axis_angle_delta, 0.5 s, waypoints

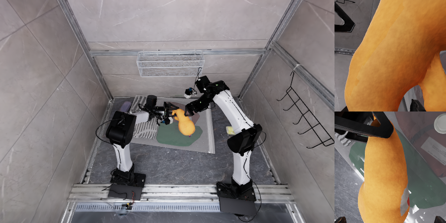R 354 -32 246, 6 43 -90, 67 -69 -28, 85. L 404 57 181, 18 -97 -18, -23 13 -96, 48. Camera -156 45 884, 62 8 -78, 11 -99 -1

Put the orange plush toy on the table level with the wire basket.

right position: 0.3 1.3 0.0; rotation: 0.99 0.07 0.15 3.4; gripper: 8.6
left position: -0.2 0.0 0.8; rotation: -0.29 -0.25 -0.92 1.6; gripper: 0.6
